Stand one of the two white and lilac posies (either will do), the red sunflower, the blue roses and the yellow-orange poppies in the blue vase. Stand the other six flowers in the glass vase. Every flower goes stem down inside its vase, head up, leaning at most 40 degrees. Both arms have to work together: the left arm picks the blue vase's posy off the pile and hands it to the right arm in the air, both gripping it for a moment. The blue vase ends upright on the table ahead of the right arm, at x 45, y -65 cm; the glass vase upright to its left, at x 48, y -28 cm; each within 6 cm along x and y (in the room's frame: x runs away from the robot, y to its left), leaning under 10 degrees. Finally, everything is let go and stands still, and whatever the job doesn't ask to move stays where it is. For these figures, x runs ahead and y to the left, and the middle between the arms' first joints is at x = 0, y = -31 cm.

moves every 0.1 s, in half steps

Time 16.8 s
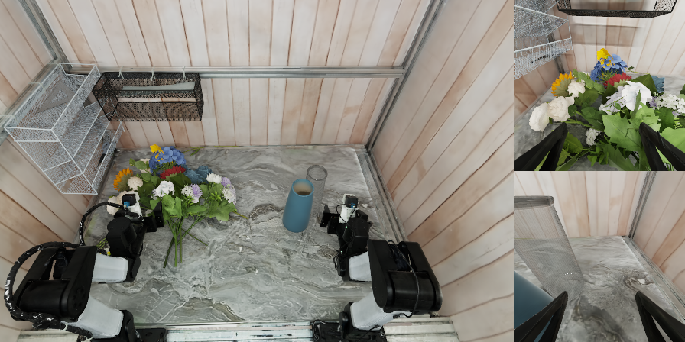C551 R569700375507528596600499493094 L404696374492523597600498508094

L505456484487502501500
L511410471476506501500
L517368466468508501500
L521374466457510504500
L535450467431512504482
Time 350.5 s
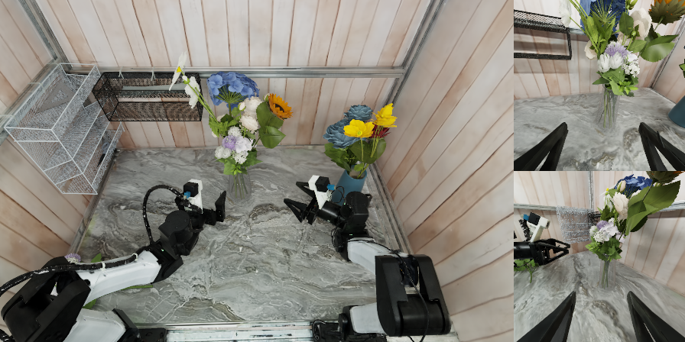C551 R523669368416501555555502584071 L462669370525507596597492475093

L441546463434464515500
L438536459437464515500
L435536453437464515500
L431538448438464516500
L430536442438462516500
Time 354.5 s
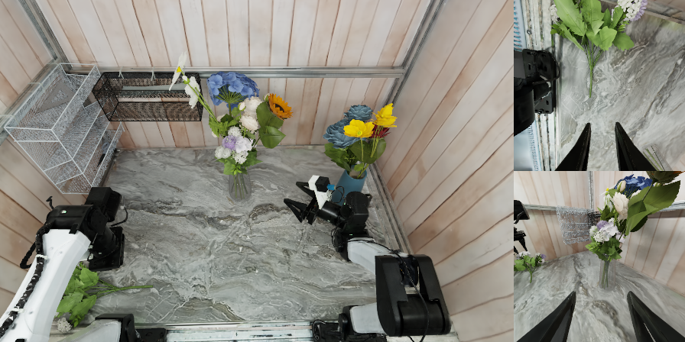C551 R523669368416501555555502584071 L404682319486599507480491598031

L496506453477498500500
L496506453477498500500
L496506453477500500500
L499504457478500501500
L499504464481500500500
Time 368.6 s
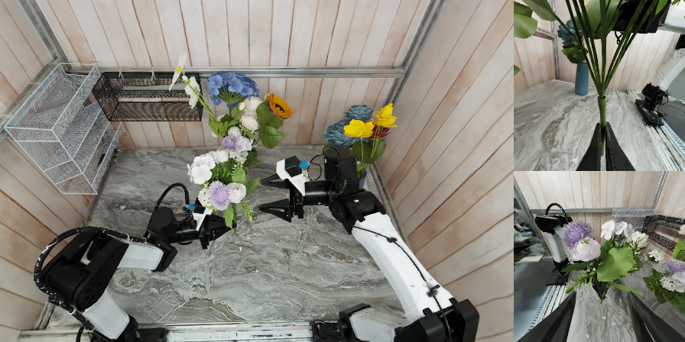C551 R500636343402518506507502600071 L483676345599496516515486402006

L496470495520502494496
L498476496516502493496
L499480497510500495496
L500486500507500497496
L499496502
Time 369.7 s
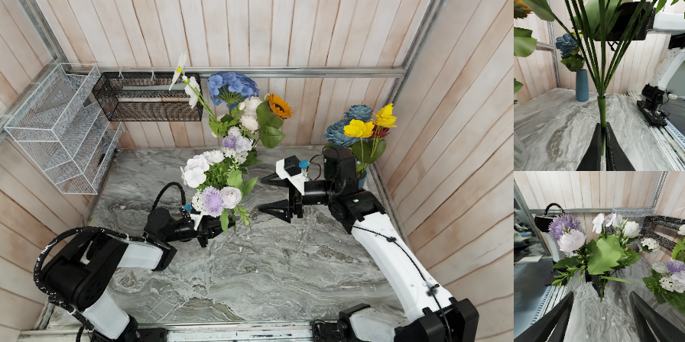C551 R498636343402518506506501600082 L483673345599492514514495401006

R432520514500500500508
R427524523500504500508
R428524528500508500508
R434518527503508499500
R440514524503508502500
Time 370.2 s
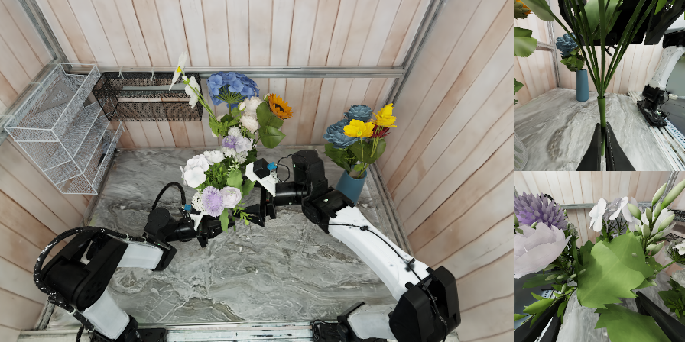C551 R483643345402520503504504600093 L483673345599492514514495401006

R450504523505508503500
R457496520507508504500
R467492515505506503500
R473488514507506504500
R476482511507504504500
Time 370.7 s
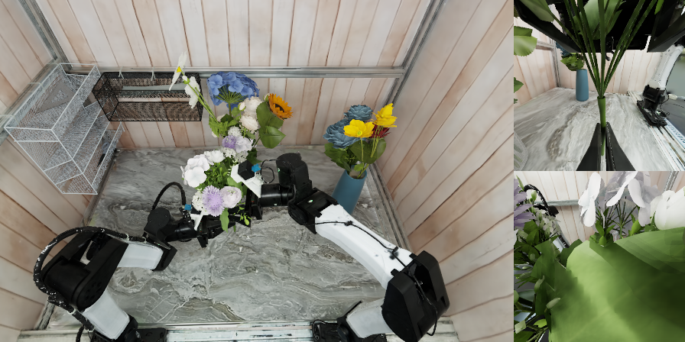C551 R475646347402521505506504600093 L483673345599492514514494401006

R478480510507504504500
R478480510507504504500
R479482508507504504500
R479482508507502504500
R479482508507502504500
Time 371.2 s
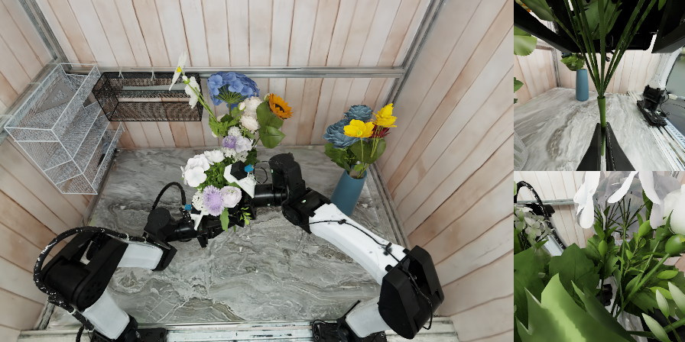C551 R472647347402521505506504600093 L483673345599492514514494401006

R486480508507502504500
R491478506508502505500
R494476506507502507460
R495476504507502507460
R495476504507500507460
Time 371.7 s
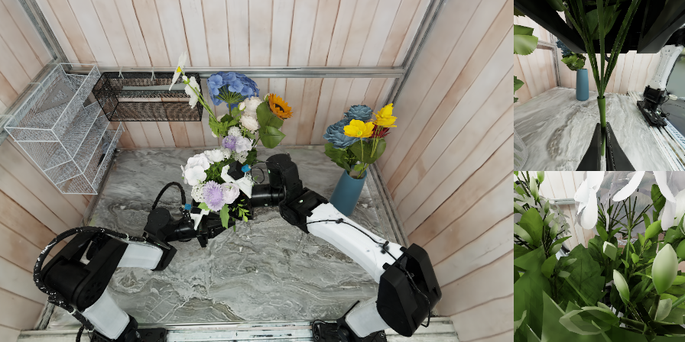C551 R470647347402521505507505600050 L483673345599492515514493401006

R497478505508502505460
R499478506508502505460
R499480502507498504474 L502500497
R501480503510498504485 L503500492
R499480502508498505486 L503500492
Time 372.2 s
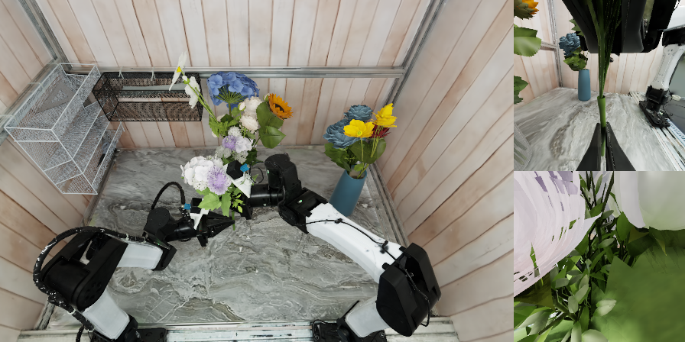C551 R470647347402521506508505600015 L482673346598492516516494401006

R499480502508498505487 L503500492
R500482500508498505490 L503500492
R500482500508498505490 L501500494
R500484500508498505490 L501502494
R500484500507498504490 L501502494
R500486500507498504490 L501502494
R500486500507498504490 L501502494
R500488500507500504490 L501504494
R501488503507500504490 L501504494
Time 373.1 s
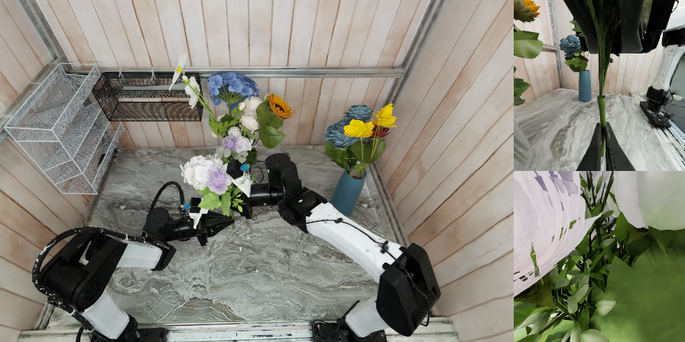C551 R470646347402520506507505600014 L482672346598492517516495401006

R501490503505500503490 L503506495
R499490502 L503506495
R499492502 L504506493
R499492502 L504506493
R499492502 L504508493
R499494502 L501508494
R499494502 L501508494
R499494502 L503508495
R499494502 L503508495
R499494502 L503506495
R499494502 L503506495
R499494502 L503506495
R499494502 L503506495
R499494502 L503506495496502502526
R499494502 L501506494496502502526
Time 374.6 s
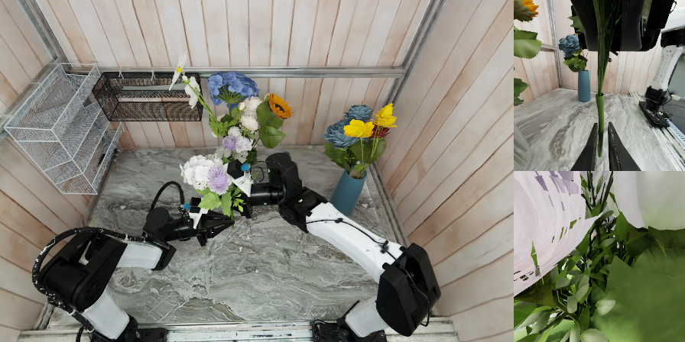C551 R469644347402518504505502600014 L482672345599492515514494401021

L501504498497500501517
R502510504495504497490 L496498507503494499500
R504512505495504497490 L497498508503494499500
R502512504495504497490 L497498508503494499500
R502510504495504497490 L467500503503494499500
R502510504495504497490 L437502499503494502500
R504512505495504497490 L425504496503496502500
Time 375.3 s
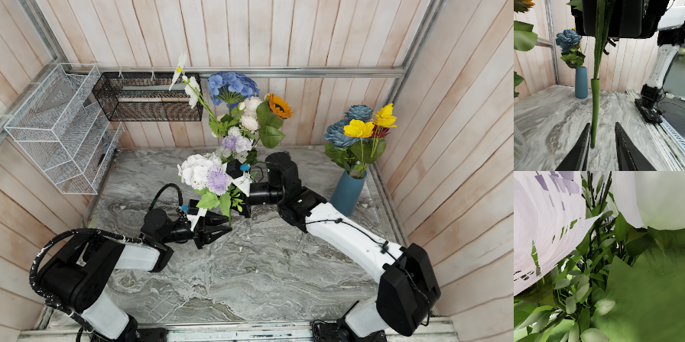C551 R469642346401516504504499600014 L479675344599494513513491401031

R506514509494506494490 L424496493506496509500
R508522503489504491490 L437486496510496514500
R502534485480496490490 L437476510515488517500
R499540478479492489490 L452484520513486513500
R499542478477492488490 L459500528508484514500
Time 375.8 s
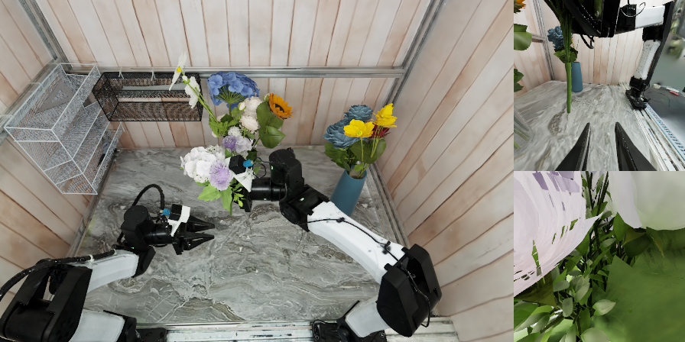C551 R470639350402513511510492599014 L469673337600501507507493400031

R499540478479492489490 L463504536508482514500
R499534483482494491490 L462496538512480515500
R500526488487496494490 L465488537515482514500
R500520493490496496490 L468490536515482514500
R499514494495498497490 L467494534514482516500
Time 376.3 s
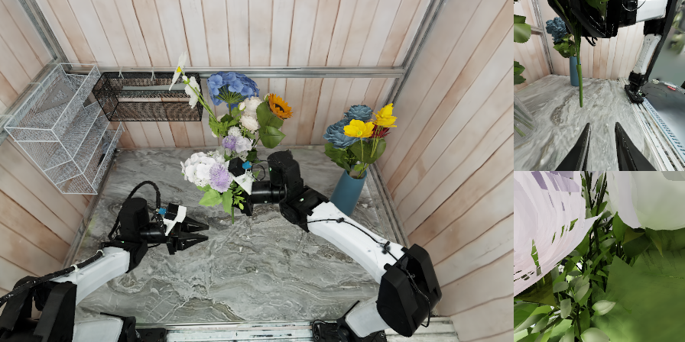C551 R470644348402518507508501600014 L465674336599508506507492401031

R499506497 L466496531514482516500
R500504500 L469494530515482514500
L475496532514484511500
L480496532514484508500
L482492536516484508500
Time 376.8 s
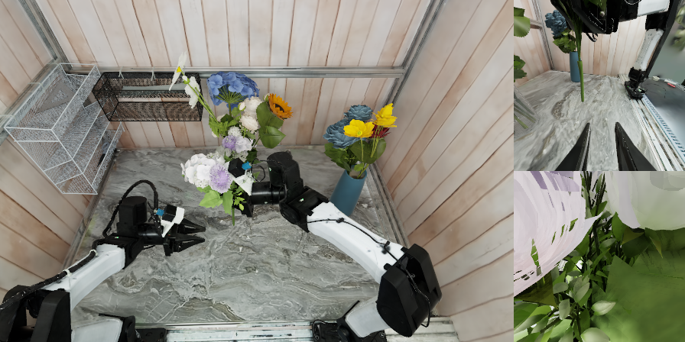C551 R470644348402519507507502600014 L463675335599512506508491401031

L483488539516484508500
L483486539517484506500
L487488536515486507500
L491496525510488506500
L496500518507490504500
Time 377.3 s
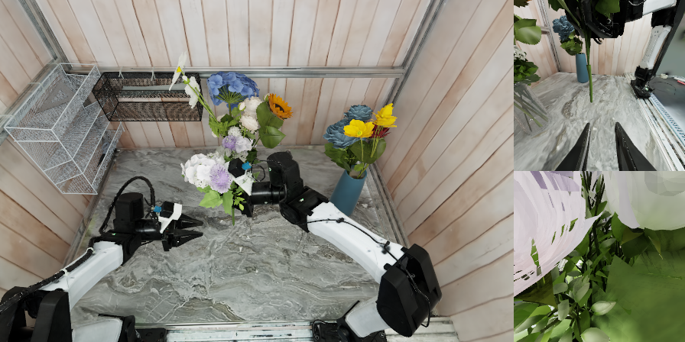C551 R470644348402519507507502600014 L461673339598514512513498401031

L496502510503494502500
L499502506
hold
hold
hold
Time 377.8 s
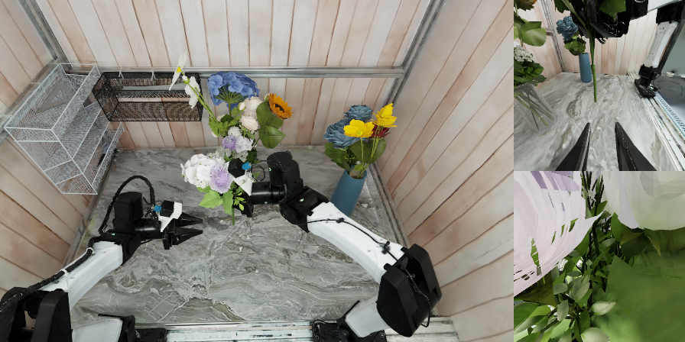C551 R470644348402519507507502600014 L460673341598514515515501401031

L500504496
L500504496
L500504496
L500504496
L500502496
